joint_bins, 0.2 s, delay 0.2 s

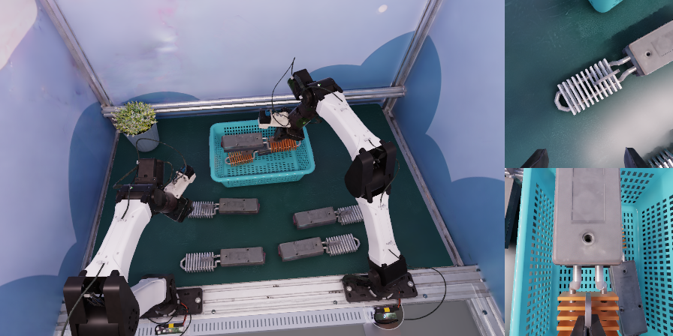R joints 21 129 136 -78 -28 -69, 435 -51 196, 8 54 -84, 99 3 11, 5. L joints -3 64 49 -51 13 29, 249 254 133, 37 -24 -90, -57 -82 -1, 59. Camera -193 48 936, 57 -1 -82, -7 -100 -3

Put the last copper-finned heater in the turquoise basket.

127 134 118 138 125 122 0 128 128 128 128 128 128 167
